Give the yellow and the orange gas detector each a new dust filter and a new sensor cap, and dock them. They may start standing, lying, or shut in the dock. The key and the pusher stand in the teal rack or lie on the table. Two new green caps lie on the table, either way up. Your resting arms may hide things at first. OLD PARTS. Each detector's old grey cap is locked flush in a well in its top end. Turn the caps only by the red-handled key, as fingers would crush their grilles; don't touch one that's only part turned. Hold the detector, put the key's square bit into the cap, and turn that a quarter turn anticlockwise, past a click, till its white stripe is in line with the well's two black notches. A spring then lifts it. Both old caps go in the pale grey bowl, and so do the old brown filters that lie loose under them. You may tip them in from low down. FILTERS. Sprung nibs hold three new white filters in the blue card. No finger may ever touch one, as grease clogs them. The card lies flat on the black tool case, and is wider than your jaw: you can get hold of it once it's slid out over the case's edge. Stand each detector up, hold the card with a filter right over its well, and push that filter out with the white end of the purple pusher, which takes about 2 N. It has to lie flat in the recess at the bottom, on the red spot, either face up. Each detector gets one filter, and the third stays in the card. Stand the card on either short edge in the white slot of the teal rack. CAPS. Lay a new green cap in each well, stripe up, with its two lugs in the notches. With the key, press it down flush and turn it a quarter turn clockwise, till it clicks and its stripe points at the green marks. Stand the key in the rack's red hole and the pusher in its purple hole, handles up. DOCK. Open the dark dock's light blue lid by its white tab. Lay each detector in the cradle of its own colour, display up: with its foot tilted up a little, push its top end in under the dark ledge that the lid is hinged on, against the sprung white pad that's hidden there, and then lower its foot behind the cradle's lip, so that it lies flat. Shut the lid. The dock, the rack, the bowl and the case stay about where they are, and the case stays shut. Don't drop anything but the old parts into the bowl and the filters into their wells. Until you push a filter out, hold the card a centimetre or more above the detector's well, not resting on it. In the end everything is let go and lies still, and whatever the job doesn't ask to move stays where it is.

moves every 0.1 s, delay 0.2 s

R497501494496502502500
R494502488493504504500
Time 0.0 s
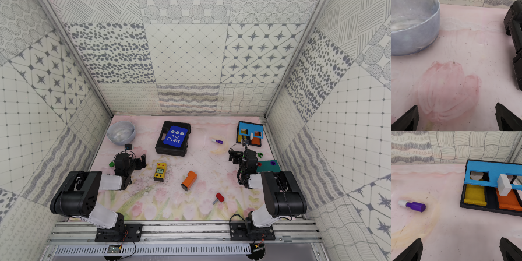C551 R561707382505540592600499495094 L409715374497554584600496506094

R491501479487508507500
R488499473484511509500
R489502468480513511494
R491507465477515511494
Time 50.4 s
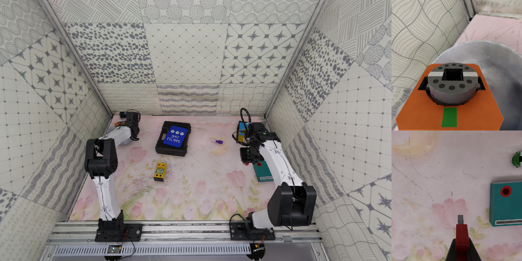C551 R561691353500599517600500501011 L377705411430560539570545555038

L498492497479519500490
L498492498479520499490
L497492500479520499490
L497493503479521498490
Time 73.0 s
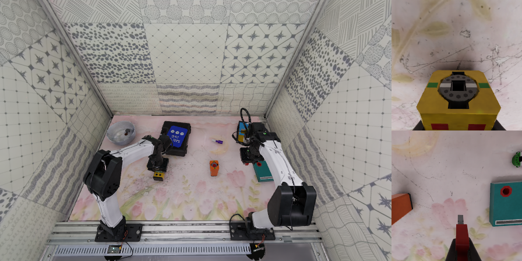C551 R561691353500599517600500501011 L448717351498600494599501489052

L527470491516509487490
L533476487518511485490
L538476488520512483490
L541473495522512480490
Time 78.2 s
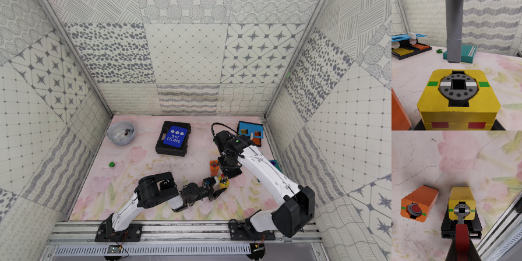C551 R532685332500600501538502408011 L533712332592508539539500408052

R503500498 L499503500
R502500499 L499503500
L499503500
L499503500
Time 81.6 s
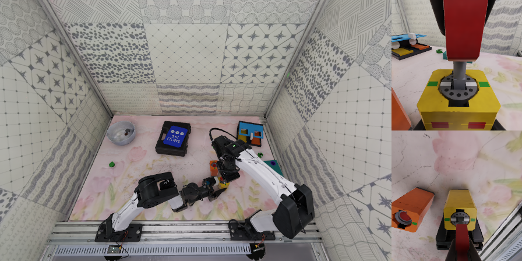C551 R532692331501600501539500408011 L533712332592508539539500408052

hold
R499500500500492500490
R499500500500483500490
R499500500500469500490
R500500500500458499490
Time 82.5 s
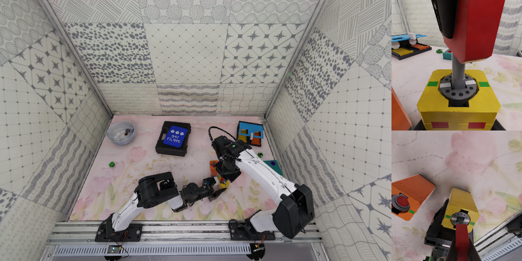C551 R532692331501600501570500429011 L533712332592508539539500408052

R500500500500442499490
R500500500500442499490
R499500500500442499490
R499500500500442499490
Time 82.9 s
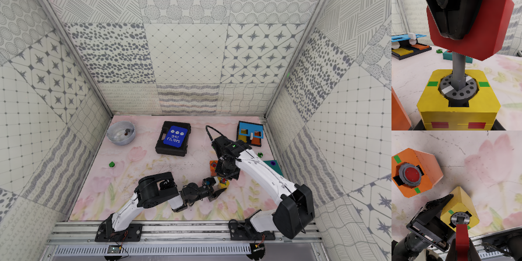C551 R532692331501600501596500473011 L533712332592508539539500408052

R499500500500442499490
R499500500500442499490
R499500500500457499490
R500500500500472500490
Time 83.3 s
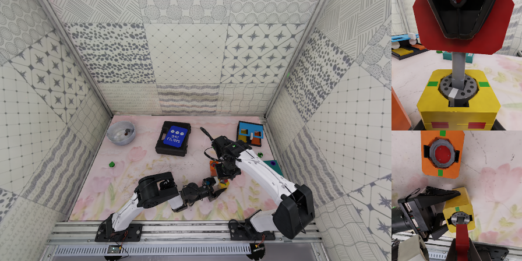C551 R532692331501600502597499525011 L533712332592508539539500408052

R499500500500485500490
R499500500500491500490
R499501500500495500490
R499501500500496500490
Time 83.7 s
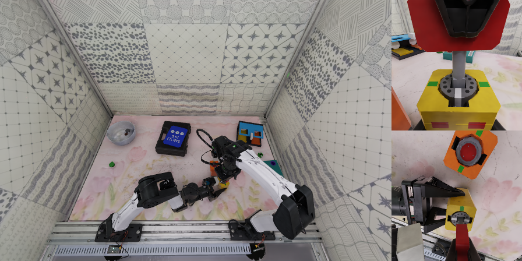C551 R532692331500600502586499550011 L533712332592508539539500408052

R499501500500503500490
R500501500500508500490
R499501500500513500490
R499501500500517500490
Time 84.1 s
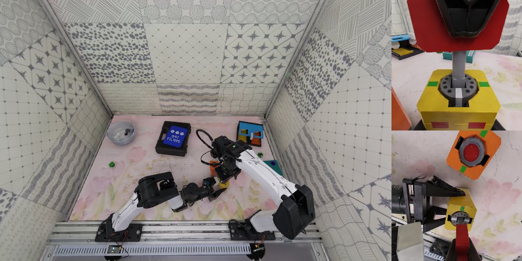C551 R532692331500600502585499552011 L533712332592508539539500408052

R499501500500514500490
R499501500500510500490
R499495500500506500490
R499490500500504500490
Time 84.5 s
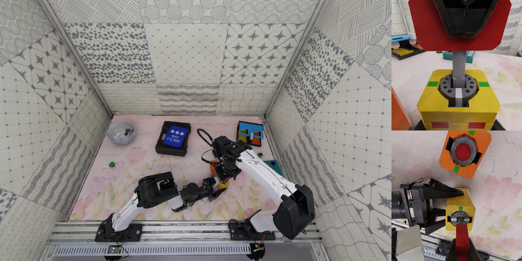C551 R532692331501600502590498543011 L533712332592508539539500408052

R499482500500504500490
R499475500500503500490
R499480500499503500490
R500488499
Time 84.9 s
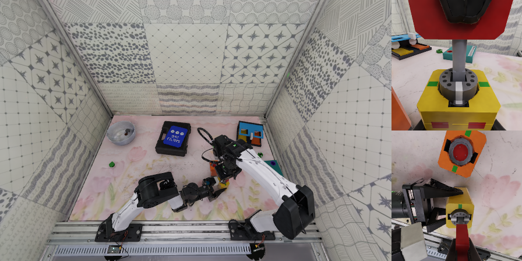C551 R532689331501600503591498541011 L533712332592508539539500408052

R500496498498503499490
R500499498498503500490
R499498500
R498498501
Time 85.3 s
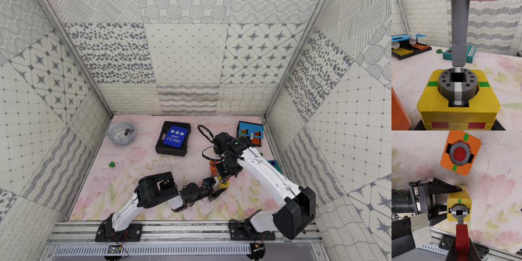C551 R532686331501600503591498541011 L533712332592508539539500408052

R498498501
R498499501
hold
hold
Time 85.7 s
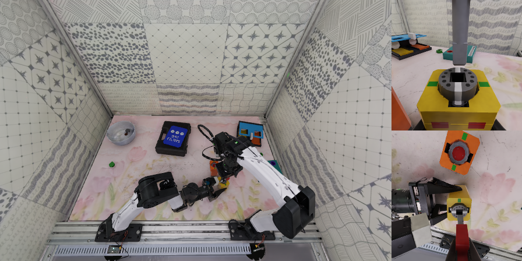C551 R532686331501600502592498540011 L533712332592508539539500408052

hold
R505494504500502500490
R511488507500504500490
R521489512500508500490
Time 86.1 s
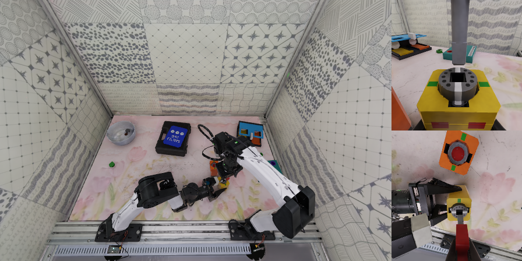C551 R532685331501600502592498539011 L533712332592508539539500408052

R530494514499511500490
R534502515498512500490 L500492500
R534507515498511500490 L500483500
R529508515499509500490 L498469500501501500490
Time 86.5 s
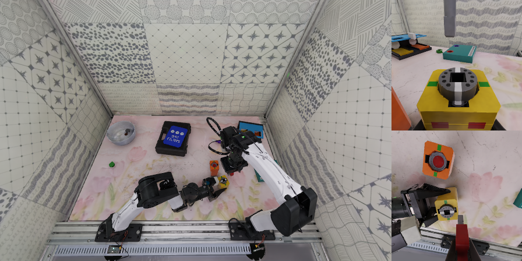C551 R539682336501600503596498527011 L533712332592508539539500408052

R525508515500508501490 L496454500504503498490
R520508514501506501490 L496444500506505495490
R519507514501506501490 L496431502509506491490
R519507514501506501490 L496418507511507487490
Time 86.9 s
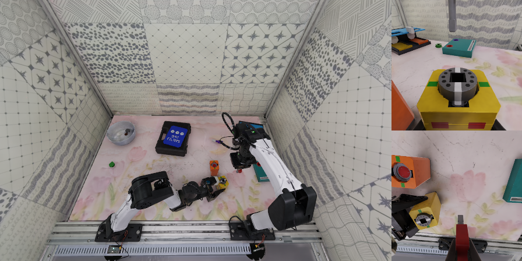C551 R549684340502600501599498513011 L531712331591517537537501407052

R512506510501503501490 L500419508512505483490
R505504507 L506420507512504479490
R500501505502498501490 L512420505513503476490
R499501503501498501490 L513420504513502475490
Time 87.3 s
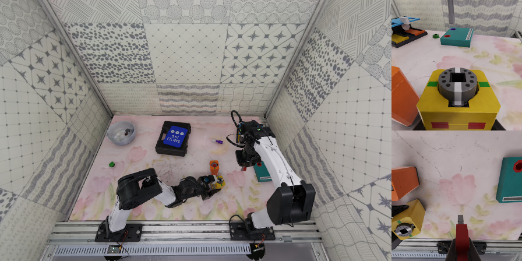C551 R555686343502600500600498504011 L526711331590529532533503406052

R499501503501497501490 L513420504512502475490
R499501502 L513420504512501474490
R499501502 L513420505512501474490
L512425507512500475490
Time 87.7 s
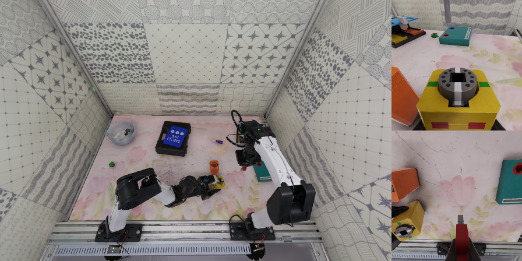C551 R555686344502600501600498505011 L526711330591529531531503405052

R507503504500503500490 L506419509513501476490
R508503504500504500490 L503431508511501480490
R518505509499508500490 L496435517510499484490
R524506513500510500490 L492442525509497488490
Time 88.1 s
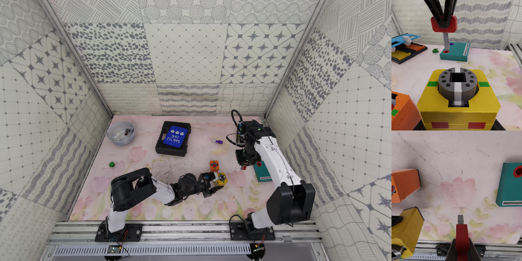C551 R556686345501600501600499506011 L528699331594519530529505405052

R521505512500509500490 L493455523507496491490
R524504514501510500490 L492461527506494493490
R526503516501511500490 L493465529504493494490
R532504520501513500490 L491468537503490495490
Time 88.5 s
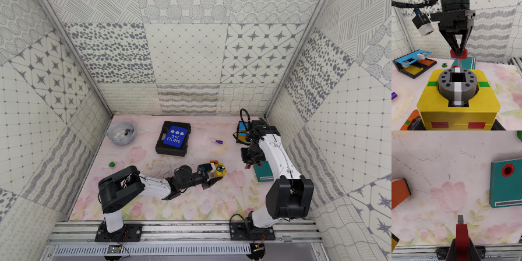C551 R562689348501600500600499495011 L525687337594512533532507406052

R534506521501514500490 L489467543502487495490
R533507521501514500490 L488468545502486495490
R533506520501515500490 L488471545501485496490
R533507520501515500490 L485474547500483496490
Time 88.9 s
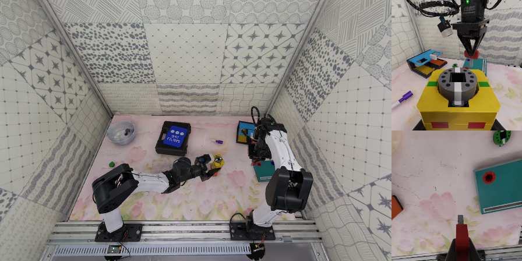C551 R573691354501600500598499482011 L523682347591515540539507408052

R533508520501516500490 L484476548500482496490
R529515518500515500490 L482476548499481495490
R525522516500513500490 L481477549499480495490
R516528510500510500490 L479477549499479495490
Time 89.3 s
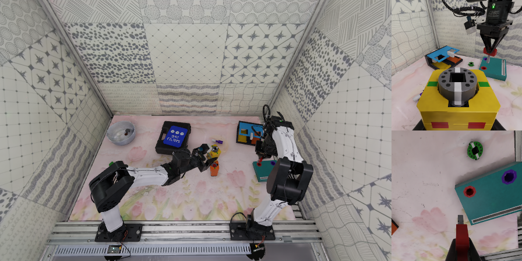C551 R583694360500600500595499468011 L519680359584520551550507414052

R510532507501507500490 L478479549499479495490
R505523503501505500490 L477482548499479495490
R502515501500504500490 L476485547499479495490
R502506502501503499490 L474488547499478495490
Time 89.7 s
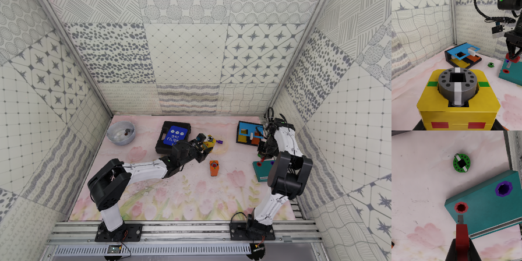C551 R588702363500600499592499461011 L512677372574525563564505423052

R501504499 L473491547499478496490
R501504497 L472495547499478496490
R500503496498503500490 L471498546499478497490
R500502497 L470502545499478497490
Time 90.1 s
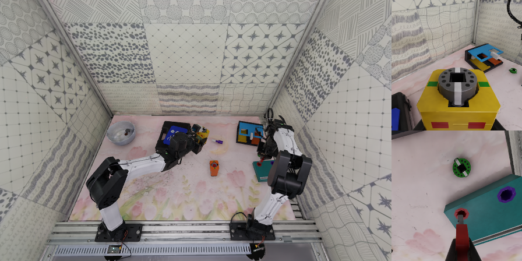C551 R589704365501600501592500460011 L504674383561528574576503435052

R500501497 L469503544499477497490
R500501497 L468502543499477497490
R500501497 L466501542500477497490
R500501498 L464501540500477497490
